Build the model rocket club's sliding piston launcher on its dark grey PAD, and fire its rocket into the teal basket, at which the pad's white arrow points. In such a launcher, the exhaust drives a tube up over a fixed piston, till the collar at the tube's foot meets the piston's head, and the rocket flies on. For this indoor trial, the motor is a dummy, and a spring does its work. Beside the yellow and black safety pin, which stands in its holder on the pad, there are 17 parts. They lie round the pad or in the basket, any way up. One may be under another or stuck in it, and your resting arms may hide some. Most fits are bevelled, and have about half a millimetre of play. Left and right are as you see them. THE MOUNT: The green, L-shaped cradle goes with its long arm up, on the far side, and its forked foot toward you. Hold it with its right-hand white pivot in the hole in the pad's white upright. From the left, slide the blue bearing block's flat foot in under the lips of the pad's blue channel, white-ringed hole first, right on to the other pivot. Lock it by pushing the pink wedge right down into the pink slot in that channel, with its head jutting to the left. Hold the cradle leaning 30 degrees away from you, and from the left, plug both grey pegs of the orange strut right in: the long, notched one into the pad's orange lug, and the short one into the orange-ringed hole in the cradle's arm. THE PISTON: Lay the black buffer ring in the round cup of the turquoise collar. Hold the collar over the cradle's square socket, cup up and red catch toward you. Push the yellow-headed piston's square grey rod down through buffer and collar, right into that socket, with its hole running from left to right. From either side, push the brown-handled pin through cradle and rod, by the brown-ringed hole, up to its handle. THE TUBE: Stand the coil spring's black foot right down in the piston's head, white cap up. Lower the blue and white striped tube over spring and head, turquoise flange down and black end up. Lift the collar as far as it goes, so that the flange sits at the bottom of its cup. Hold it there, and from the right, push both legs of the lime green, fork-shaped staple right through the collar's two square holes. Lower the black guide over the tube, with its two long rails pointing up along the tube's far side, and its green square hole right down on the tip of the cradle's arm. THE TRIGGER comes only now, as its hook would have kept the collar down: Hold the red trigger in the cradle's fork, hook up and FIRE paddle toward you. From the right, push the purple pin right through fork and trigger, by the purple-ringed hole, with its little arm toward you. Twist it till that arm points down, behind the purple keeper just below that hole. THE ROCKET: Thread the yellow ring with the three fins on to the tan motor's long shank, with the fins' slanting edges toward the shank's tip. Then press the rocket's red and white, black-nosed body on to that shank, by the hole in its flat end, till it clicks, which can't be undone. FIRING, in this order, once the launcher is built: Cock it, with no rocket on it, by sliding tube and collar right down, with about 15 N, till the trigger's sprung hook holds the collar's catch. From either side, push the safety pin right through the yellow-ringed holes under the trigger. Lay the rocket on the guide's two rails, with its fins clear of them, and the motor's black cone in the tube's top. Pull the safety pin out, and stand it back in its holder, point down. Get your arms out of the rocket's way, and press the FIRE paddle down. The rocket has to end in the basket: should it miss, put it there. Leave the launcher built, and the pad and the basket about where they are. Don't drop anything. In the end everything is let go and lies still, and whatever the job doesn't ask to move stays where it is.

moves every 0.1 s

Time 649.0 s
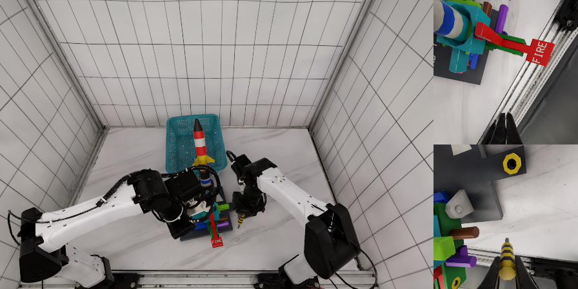C550 R522695331484597484599516498015 L479676311523597491548481415000

R491476542530492493490
R492474545530491494490
R496479550529490494490
R499483551526490495490
